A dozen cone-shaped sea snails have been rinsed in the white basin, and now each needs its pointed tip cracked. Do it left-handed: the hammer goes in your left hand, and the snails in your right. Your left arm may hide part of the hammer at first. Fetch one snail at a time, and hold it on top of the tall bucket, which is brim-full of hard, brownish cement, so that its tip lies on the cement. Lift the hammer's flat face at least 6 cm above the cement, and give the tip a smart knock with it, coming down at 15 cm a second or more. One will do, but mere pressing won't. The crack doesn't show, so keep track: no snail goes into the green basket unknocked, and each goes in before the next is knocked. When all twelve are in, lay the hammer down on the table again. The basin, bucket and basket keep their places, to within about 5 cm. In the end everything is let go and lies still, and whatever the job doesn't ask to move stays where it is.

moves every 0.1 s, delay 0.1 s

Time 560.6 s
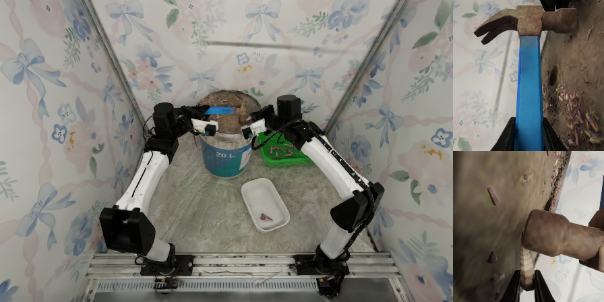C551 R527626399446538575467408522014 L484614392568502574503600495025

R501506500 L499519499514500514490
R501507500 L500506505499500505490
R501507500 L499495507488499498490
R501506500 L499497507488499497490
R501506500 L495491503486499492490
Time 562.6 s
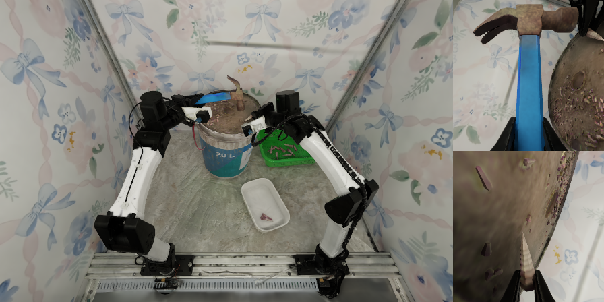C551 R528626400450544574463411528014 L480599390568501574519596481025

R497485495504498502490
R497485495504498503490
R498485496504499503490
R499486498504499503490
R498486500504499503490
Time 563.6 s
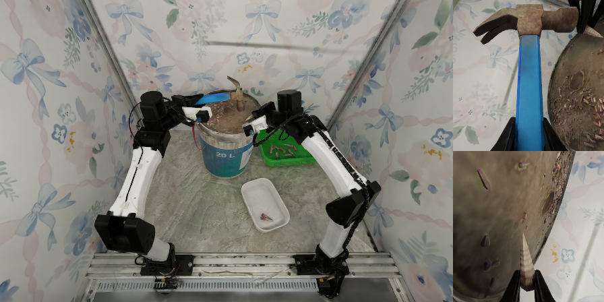C551 R529623400449543575463411526014 L481600390568502573519596481025

R499495500
R499498500
R500499499
hold
hold
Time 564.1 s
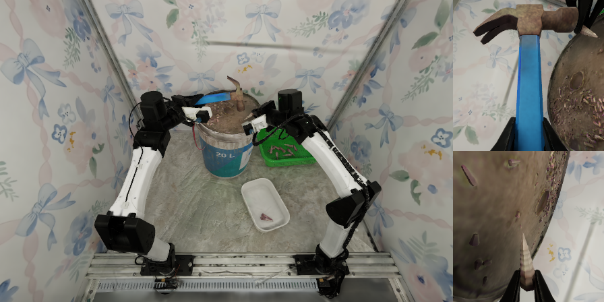C551 R528622400449541575464410524014 L481600390568502573519596480025

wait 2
R499502500
R499502500
R504494496
R509486491
R522483484497504501490
R534484478495506502490
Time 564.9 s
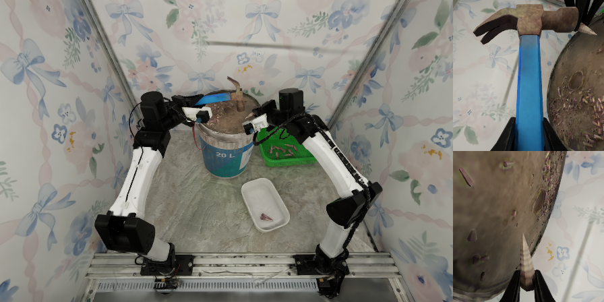C551 R529620399449541576465410524014 L481600390568502573519596480025

R542487474493509502490
R547501478490511502490
R547519484487512501490
R545534489484513501490
R544542496483514501490
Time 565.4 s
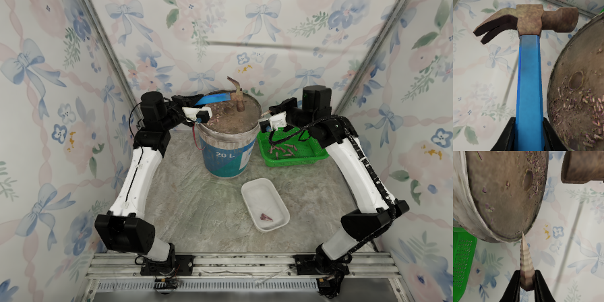C551 R546612389455541580474409532014 L481600390568502573519596480025

R543541500485515502490
R542539502486515503490
R539540509487515503490
R534539515488514504490
R530541520489514504490
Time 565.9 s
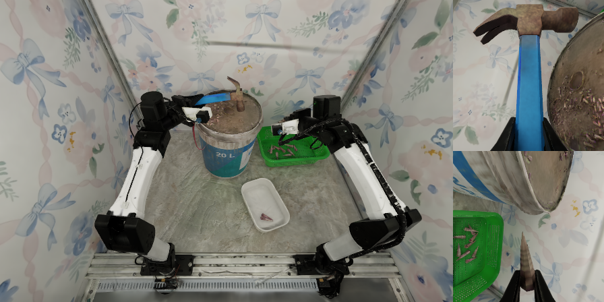C551 R560623389467551580483414548014 L481600390568502573519596481025

R525543526490513504490
R522545531490512504490
R519549535489512504490
R518552536489511504490
R516552535489511504490
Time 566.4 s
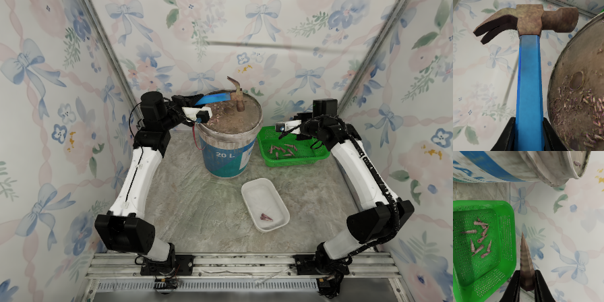C551 R569636398477557579497419559014 L481600390568502573519596481025

R516551533490511504490
R515551533490511504490
R516551532490511504490
R516551532490511504490
R516550531491510504490
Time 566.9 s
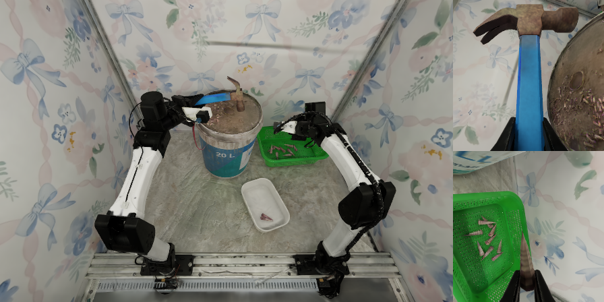C551 R573653409483565574509426567014 L481600390568502573519596481025

R516547531492510505490
R515544530493510505490
R516543529493511505490
R515545528493511504490
R516547527492510504490
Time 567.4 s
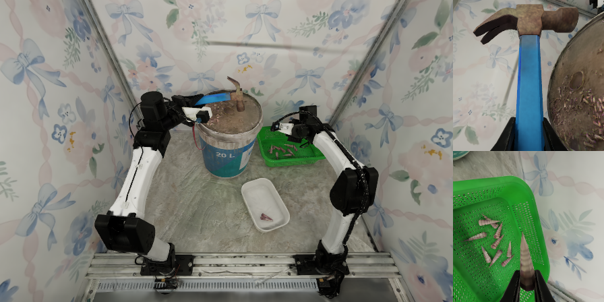C551 R577668418487571570521433571014 L481600390568502573519596481025

R516550525492510504490
R517552524492511504490
R517552522492511504490
R517553521492511504490
R518553520492511504490
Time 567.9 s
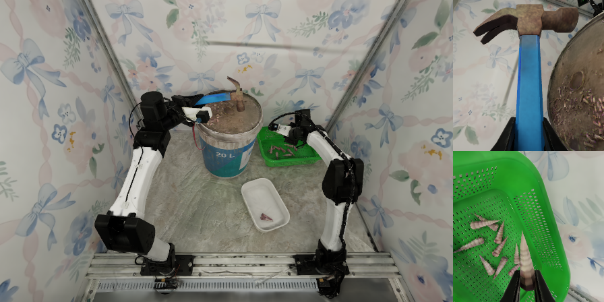C551 R581684427492575565533440573014 L481600390568502573519596481025

R518554518492511504490
R517556516492510503490
R517558513493508502490
R516558512493507502490
R514552509495506501490
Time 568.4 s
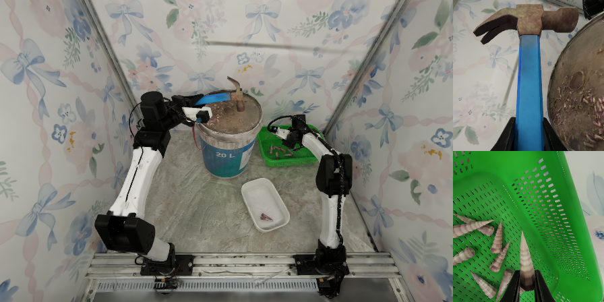C551 R585699432495579561542446573014 L481600390568502573519596481025

R512545507496504501490
R509534504497503500490
R508529502497502500490
R507527499496501500517
R507528497496501499517
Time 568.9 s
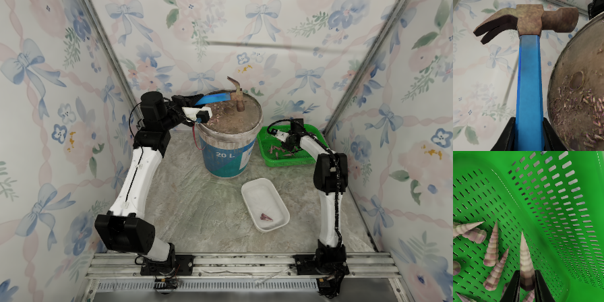C551 R587706435496579561545447572015 L481600390568502573519596481025

R507528496495501499514
R508529495494501499500
R508530493493501499500
R507530493493501499500
R506517492494501499500
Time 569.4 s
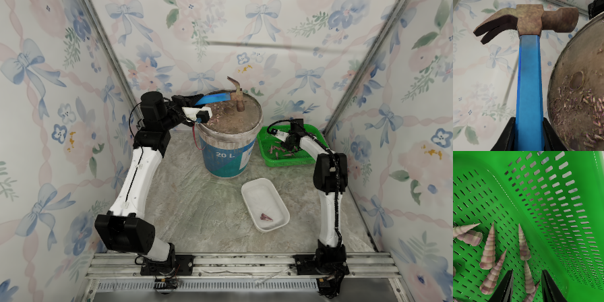C551 R587708436496579561545447571030 L481600390568502573519596481025

R504498492495501500500
R499468482492505504500
R495444474489510508500
R490426461488514511500
R491434467492512509500
